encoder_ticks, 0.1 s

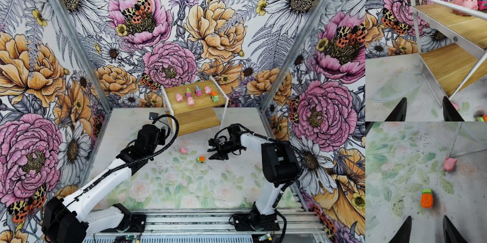R joints 9 107 64 -37 -50 -77, 319 -123 77, -2 77 -64, 100 2 0, 44. L joints -34 67 54 -11 -23 -10, 350 147 280, 91 -14 -38, -16 -99 -1, 44. Camera -126 42 893, 64 -1 -77, -1 -100 1
2153,3261,2771,1622,1481,1167,44,1665,2813,2662,1923,1789,1940,44

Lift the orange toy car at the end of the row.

2153,3261,2771,1622,1481,1167,44,1694,2820,2624,2015,1849,1976,44
